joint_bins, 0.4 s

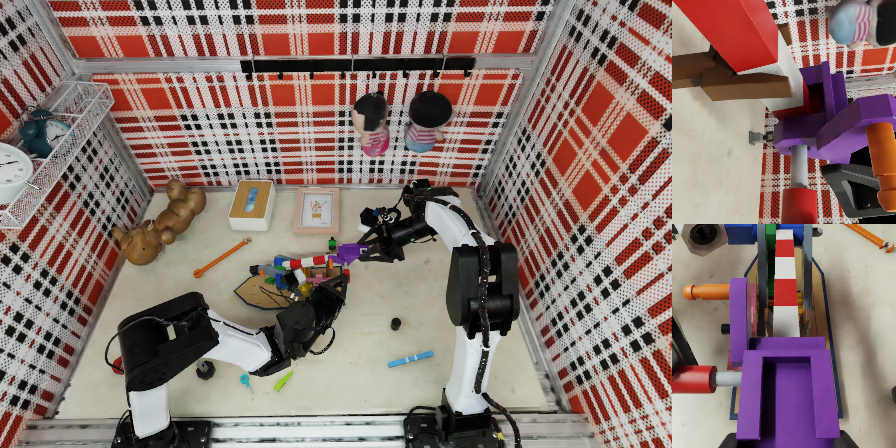R joints 6 113 93 -67 -56 -87, 372 -133 171, -4 82 -56, 100 5 0, 40. L joints -62 110 42 62 -29 -84, 299 -81 145, 84 -54 -11, 1 -18 98, 26. Camera -133 -64 879, 64 0 -77, -1 -100 -1

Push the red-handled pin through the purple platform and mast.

128 128 128 128 128 128 0 125 122 120 130 125 128 70
